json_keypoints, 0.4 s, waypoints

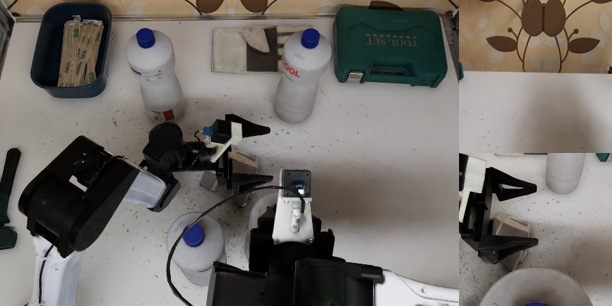R 160 -72 267, 77 1 -63, 0 -100 -2, 30. L 314 -60 132, 1 -100 4, -100 -1 2, 90. Camera -1 -2 854, 40 1 -92, 0 -100 -1
{"right": {"points": [67.3, -73.1, 343.5, 160.2, -46.9, 268.0, 159.9, -96.7, 266.9]}, "left": {"points": [312.2, 60.0, 127.2, 258.3, -60.4, 132.6, 368.7, -59.3, 130.5]}}

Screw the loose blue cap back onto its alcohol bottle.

{"right": {"points": [64.6, -81.9, 343.5, 158.1, -66.0, 268.0, 158.2, -99.5, 268.5]}, "left": {"points": [312.5, 60.0, 127.2, 258.3, -60.3, 132.6, 368.7, -59.4, 130.6]}}
